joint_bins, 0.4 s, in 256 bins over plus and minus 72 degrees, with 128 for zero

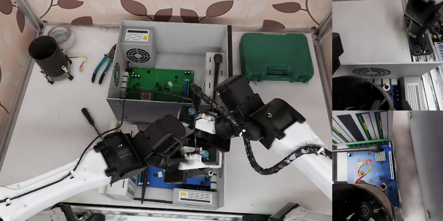R joints 35 79 69 -55 -24 -38, 224 -66 192, 9 57 -82, 98 -19 -2, 9. L joints -61 82 65 -31 26 26, 134 -70 198, -9 -75 -65, -99 12 0, 21. Camera -3 1 857, 41 2 -91, 0 -100 -2

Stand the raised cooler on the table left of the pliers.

128 128 128 128 128 128 0 128 128 128 128 128 128 60
